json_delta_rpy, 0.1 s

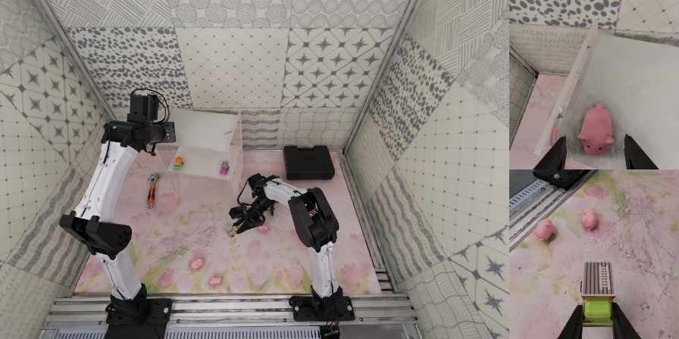R 259 -14 83, -41 67 -62, 86 51 -2, 28. L 490 238 368, 76 7 -64, 8 -100 -1, 55. Camera -119 -69 903, 63 -1 -77, -1 -100 1

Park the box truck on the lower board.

{"right": {"position": {"x": 12.0, "y": 10.2, "z": 14.7}, "rotation": {"roll": -2.3, "pitch": -3.0, "yaw": -4.8}, "grip": 0.19}, "left": {"position": {"x": -11.8, "y": -0.7, "z": 9.8}, "rotation": {"roll": 0.0, "pitch": -0.5, "yaw": 0.1}}}
